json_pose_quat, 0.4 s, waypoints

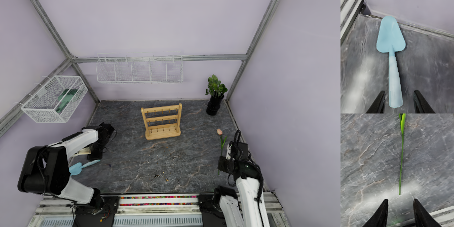R 156 -351 108, 36 -12 -93, -34 -94 -1, 40. L 225 392 77, -14 61 -78, 96 28 5, 36. Camera -51 -60 791, 64 -1 -77, -2 -100 0
{"right": {"position": [0.156, -0.351, 0.108], "rotation": [0.030, 0.966, -0.171, 0.191], "gripper": 0.040}, "left": {"position": [0.225, 0.392, 0.077], "rotation": [0.253, -0.559, -0.759, -0.217], "gripper": 0.036}}

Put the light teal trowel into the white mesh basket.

{"right": {"rotation": [0.030, 0.966, -0.170, 0.191]}, "left": {"position": [0.214, 0.397, 0.078], "rotation": [0.285, -0.564, -0.745, -0.215]}}
